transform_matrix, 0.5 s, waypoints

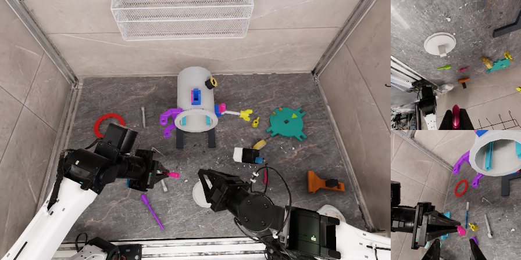R 181 -4 310, 71 61 -35, 19 -64 -74, 31. L 214 111 219, 9 -62 -78, 94 -20 26, 6. Camera 33 30 838, 45 -2 -89, -4 -100 0
right matrix: 0.677 0.186 0.712 0.181 -0.464 -0.643 0.609 -0.004 0.571 -0.743 -0.349 0.310; gripper: 0.031
left matrix: 0.316 0.945 0.088 0.214 0.763 -0.198 -0.616 0.111 -0.564 0.262 -0.783 0.219; gripper: 0.006

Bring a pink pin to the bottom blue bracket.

right matrix: 0.677 0.170 0.716 0.179 -0.526 -0.570 0.632 0.025 0.516 -0.804 -0.296 0.285; gripper: 0.030
left matrix: 0.301 0.946 0.117 0.219 0.726 -0.148 -0.672 0.097 -0.619 0.287 -0.731 0.243; gripper: 0.000
